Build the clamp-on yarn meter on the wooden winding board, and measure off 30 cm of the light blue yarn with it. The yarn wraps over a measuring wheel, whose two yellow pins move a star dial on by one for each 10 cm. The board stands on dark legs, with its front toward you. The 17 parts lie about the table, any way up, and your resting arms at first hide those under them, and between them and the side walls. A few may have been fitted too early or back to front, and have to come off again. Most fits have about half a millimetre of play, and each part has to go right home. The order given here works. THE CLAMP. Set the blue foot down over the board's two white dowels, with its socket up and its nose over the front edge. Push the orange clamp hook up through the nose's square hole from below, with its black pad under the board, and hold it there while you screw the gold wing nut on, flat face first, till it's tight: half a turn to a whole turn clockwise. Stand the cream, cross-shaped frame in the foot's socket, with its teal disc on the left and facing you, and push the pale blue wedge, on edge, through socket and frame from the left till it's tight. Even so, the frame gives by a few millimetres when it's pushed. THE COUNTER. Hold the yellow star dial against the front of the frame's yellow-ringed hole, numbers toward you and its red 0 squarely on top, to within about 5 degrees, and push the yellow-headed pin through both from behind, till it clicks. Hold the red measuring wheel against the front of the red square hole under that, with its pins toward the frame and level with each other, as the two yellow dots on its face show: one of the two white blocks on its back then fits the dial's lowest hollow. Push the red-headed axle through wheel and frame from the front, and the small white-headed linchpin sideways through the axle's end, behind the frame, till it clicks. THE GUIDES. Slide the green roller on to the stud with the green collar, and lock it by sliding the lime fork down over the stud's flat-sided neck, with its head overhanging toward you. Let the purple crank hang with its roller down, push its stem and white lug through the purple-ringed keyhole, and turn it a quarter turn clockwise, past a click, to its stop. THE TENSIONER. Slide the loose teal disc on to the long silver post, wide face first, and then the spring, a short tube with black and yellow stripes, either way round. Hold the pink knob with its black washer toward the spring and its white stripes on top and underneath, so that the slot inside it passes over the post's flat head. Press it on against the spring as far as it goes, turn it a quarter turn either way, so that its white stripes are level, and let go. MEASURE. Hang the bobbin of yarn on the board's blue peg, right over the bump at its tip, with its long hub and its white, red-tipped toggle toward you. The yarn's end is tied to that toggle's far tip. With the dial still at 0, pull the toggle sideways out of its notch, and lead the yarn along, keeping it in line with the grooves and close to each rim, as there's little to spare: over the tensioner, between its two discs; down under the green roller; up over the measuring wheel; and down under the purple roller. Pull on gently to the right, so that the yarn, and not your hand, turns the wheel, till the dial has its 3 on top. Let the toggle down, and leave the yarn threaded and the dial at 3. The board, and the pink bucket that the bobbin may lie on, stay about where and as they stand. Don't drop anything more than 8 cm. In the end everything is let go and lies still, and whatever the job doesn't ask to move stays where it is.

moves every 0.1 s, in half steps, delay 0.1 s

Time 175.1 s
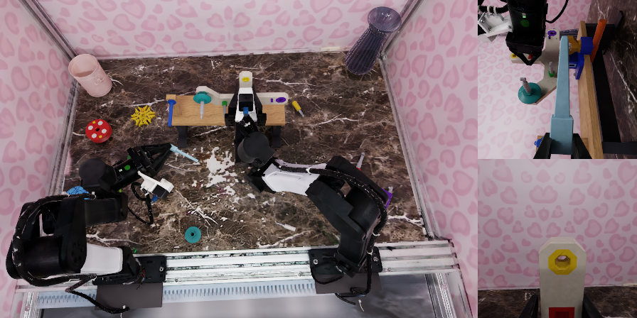C569 R501656361499484599600499501037 L452676328583500556499600501017

R504486500
R503486499503500502481
R500490500503500502481
R497494501502500501487
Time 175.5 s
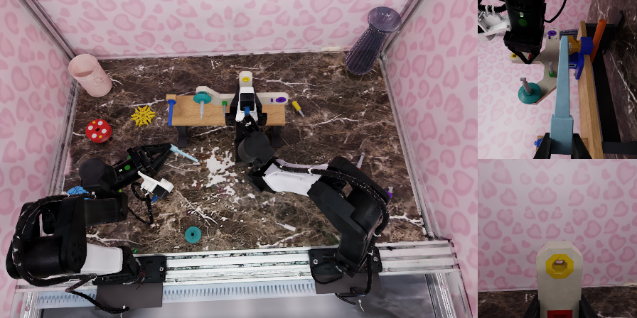C569 R501655361499484599600501501032 L452676328583500556499600501017

R499494502502500501487
R497494501502500501487
R499494502
R497494501
R499494502
R497494501
R499494502
R500494500
R500494500
R500494500
R500494500
R500494500
R500494500
R500502500501500503507
R500506500
R502510501499500502500
R502516501
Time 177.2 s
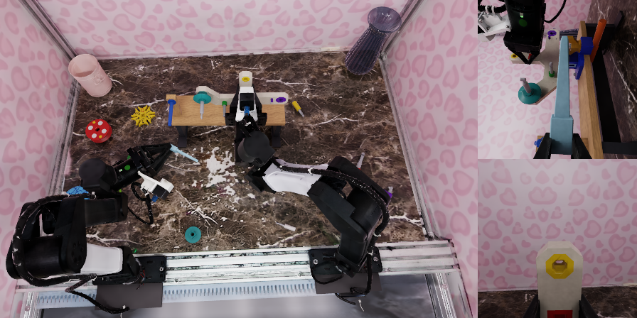C569 R501655361499484599600501501032 L452676328583500556499600501017

R500522500
R500528500
R500530500
R498536499
R498542499
R498548499
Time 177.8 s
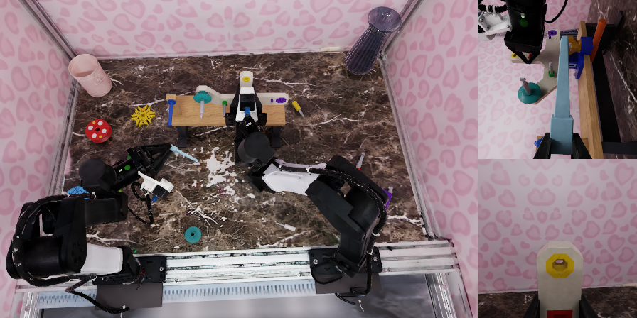C569 R501655361501482598600501500032 L452676328583500556499600501017

R497552501494498499500
R496552500493498500500
R496552500491496499500
R497552501491496499500
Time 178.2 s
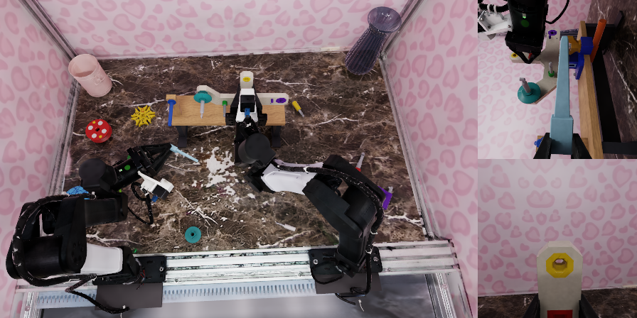C569 R501655361501481598600502499032 L452676328583500556499600501017

R497552501491496499500
R496552500491496499500
R496552500491496499500
R496552500490496497500
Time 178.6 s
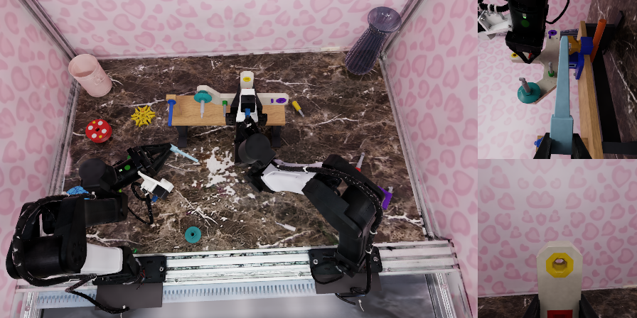C569 R502655361501480598600503499032 L452676328583500556499600501017

R497550501490498497500
R497550501489498495500
R497550501489498495500
R496550502489498495500
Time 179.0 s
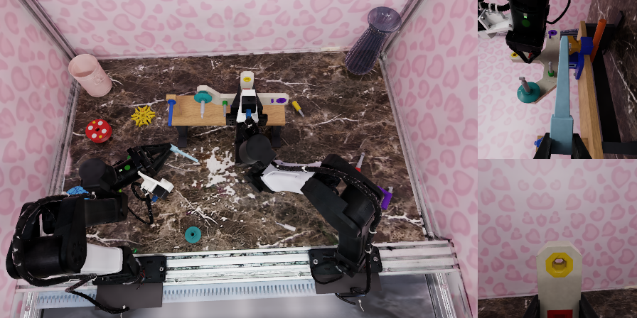C569 R502655361501480598600503500032 L452676328583500556499600501017

R496550502489498495500
R496550502487498494500
R496550502487498494500
R496550502487498494500
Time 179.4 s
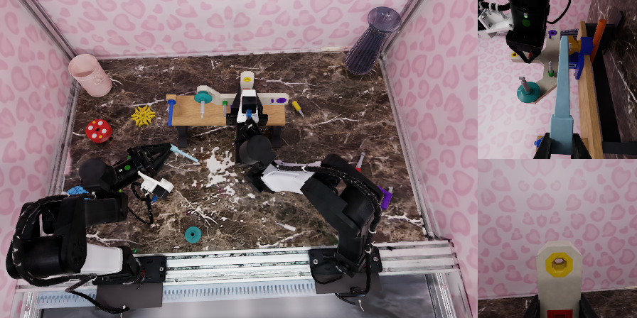C569 R502655361501479598600504500032 L452676328583500556499600501017

R497522501493500496526
R499494502497502498526
R502490478497502493515
R502482454498504492500
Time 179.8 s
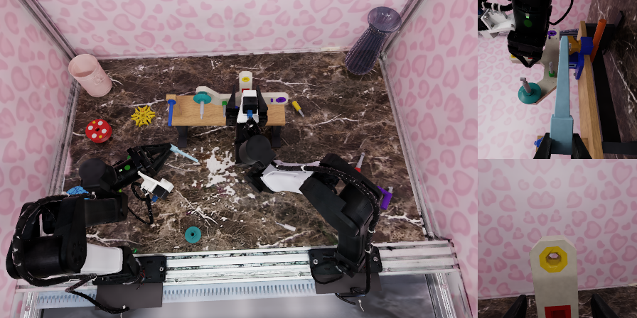C569 R501656361500480598600507501057 L452676328583500556499600501017

R530478443494502487500
R561470441493504484500
R571466461493506484500
R577468477493506481500
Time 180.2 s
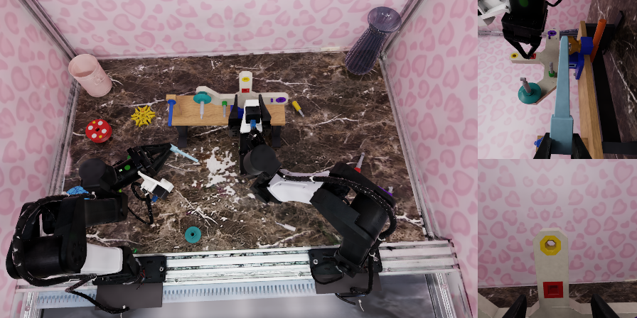C569 R506654352497482598600504504057 L452676328583500556499600501017

R582486489489504477500
R592498491483502471500
R566498491487500476500
R560498490487498476500
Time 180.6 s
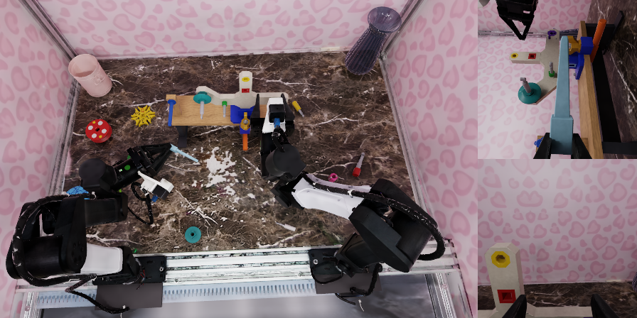C569 R521649351499486599600499501057 L452676328583500556499600501017

R564508492484496472500
R580510488480496467500
R565504490485498475500
R561504488485496475492 L515502498499490502490
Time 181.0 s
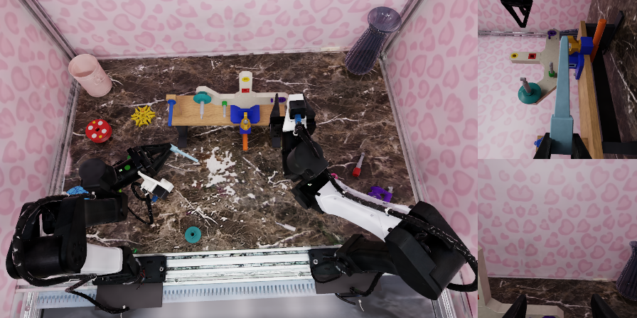C569 R532647350498490600600493501057 L452676328583500556499600501017

R561516488481494470492 L531506495499480502490
R577520486478494468495 L544508494499472502490
R562512486483496473500 L525504501501472503490
R555516487482492472500 L517500515503466502490
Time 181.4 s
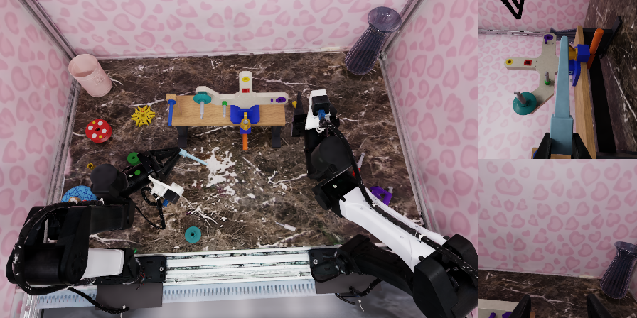C569 R544645350496496600599487503050 L460678325579502562498600498017

R558526489478492468500 L519500523503462502490
R574524486476492467500 L529502522503460502490
R556514485483494471500 L514496520505466503490
R545526495473488472500 L503494544506464501490
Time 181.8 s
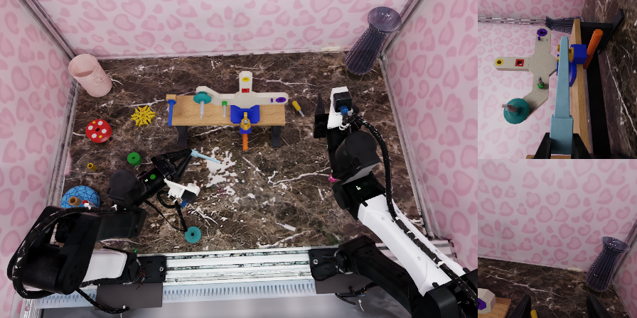C569 R556647349497504600598480504050 L467680326572504569497600497017

R545538506465486469500 L505496561505462503490
R541528506469488474500 L506492555506470501490
R522544514465488476500 L512484561509472501490
R497564520457484478500 L508484568509470501490
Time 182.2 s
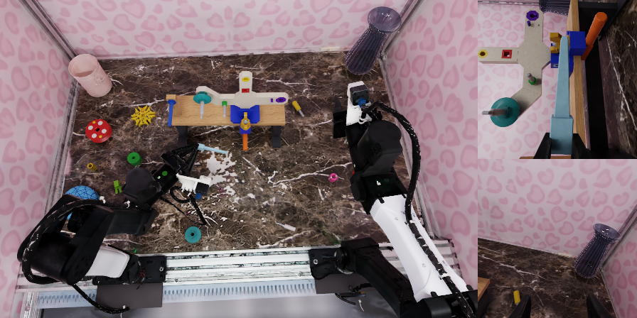C569 R564651351495519598596475510050 L469682333561507579495600495017

R487580532450484481500 L516486578509470501490
R486582534449488483500 L520484575509472501490
R488560520463490484500 L510486557507478500490
R487556518464492485500 L505488553506480501490
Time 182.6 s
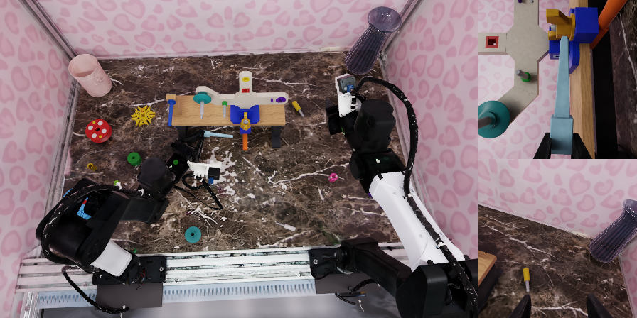C569 R561664358489544589594476523050 L473682344552506585495600497017

R486558522464492485500 L505494553504482500490
R489544522469494486500 L508494545504486500490
R484554523465492488500 L506494541503490499490
R480558521462490489500 L502494539502492501490
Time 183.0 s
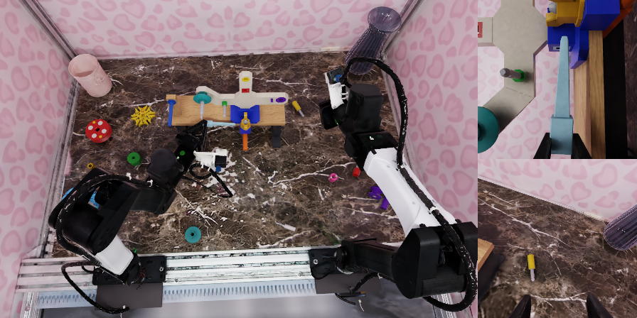C569 R559673363489559580594479528050 L474683350546506589494600497017

R481548519469490490500 L503492534504496500490
R480556518464490490500 L500494535
R478560517460490489500 L499496532
R479548515467490489500 L497492531
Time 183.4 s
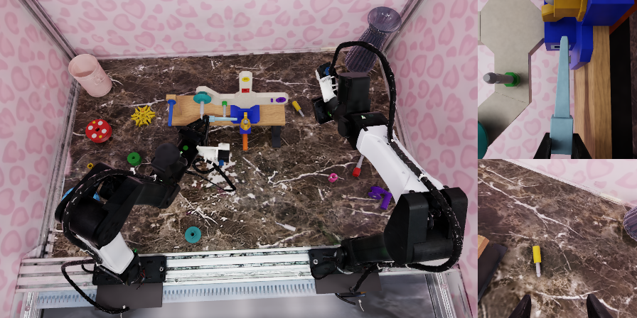C569 R556682370488572568593484533050 L475683354544506589494600496017

R480556514464490490500 L496490533
R479564511457490490500 L498492534
R481550512463490492500 L500494531
R480556509461490490500 L499492521
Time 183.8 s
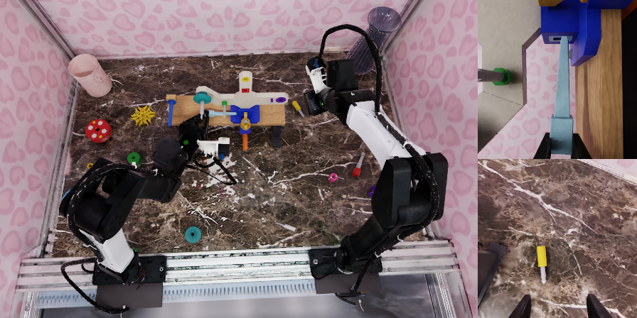C569 R553692377488583555592489537050 L474683359543505590494600497017

R482558496460488492500 L500492512
R482552503463488492500 L500490507
R486538492470488491500 L500490507
R489532484472488492500 L499490509
